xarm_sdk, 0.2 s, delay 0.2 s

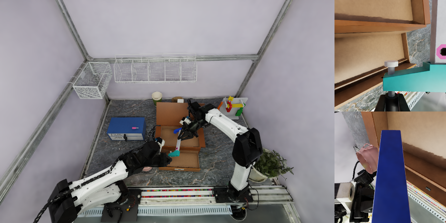R 262 -22 180, -32 69 -65, -12 -71 -70, 12. L 152 48 138, 24 -69 -69, -20 -73 66, 14. Camera -115 52 888, 63 0 -77, -1 -100 -1
right.set_servo_cartesian([261.8, -21.7, 179.8, -132.9, 18.0, 8.7])
right.set_gripper_position(108)
left.set_servo_cartesian([152.2, 47.7, 138.1, 136.3, -18.3, 1.4])
left.set_gripper_position(126)

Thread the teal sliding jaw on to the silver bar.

right.set_servo_cartesian([261.1, -22.0, 179.7, -133.0, 18.2, 8.7])
right.set_gripper_position(0)
left.set_servo_cartesian([152.8, 47.0, 138.7, 136.3, -18.6, 1.9])
left.set_gripper_position(0)
